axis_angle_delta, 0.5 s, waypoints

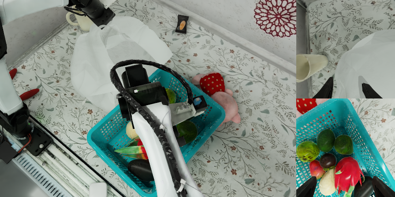R 250 -90 162, 40 -19 -90, -56 -83 -8, 92. L 444 331 148, 47 20 -86, -9 -96 -27, 42. Camera 7 -204 795, 38 30 -88, 62 -79 0

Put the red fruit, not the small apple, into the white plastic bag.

right position: -3.1 1.3 -0.6; rotation: 0.07 0.77 -0.64 9.6; gripper: 8.8
left position: -0.2 -0.2 0.1; rotation: 0.32 0.71 -0.62 1.3
